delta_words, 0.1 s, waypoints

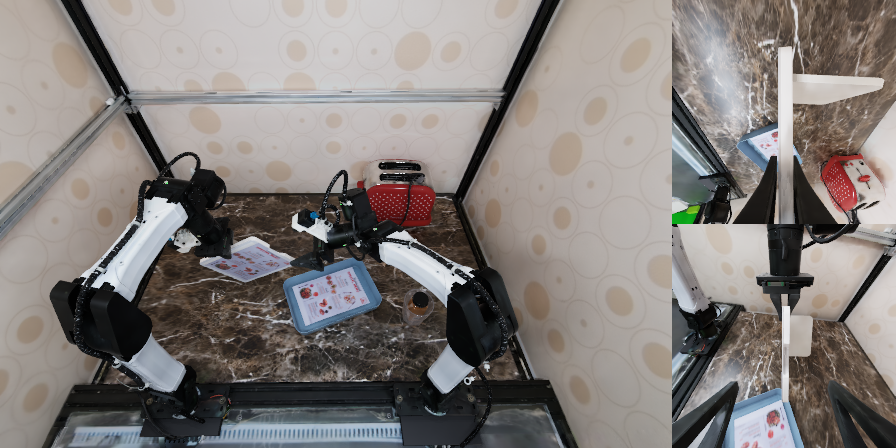R -93 595 442, -93 37 3, -1 -13 99, 92. L -277 634 445, 13 98 12, -2 -12 99, 14. Camera 861, 1 76 65, 100 -1 0

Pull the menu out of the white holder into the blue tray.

R left 6 down 5 near 3 tipaway 0 close 36 L up 1 tipaway 0 close 14
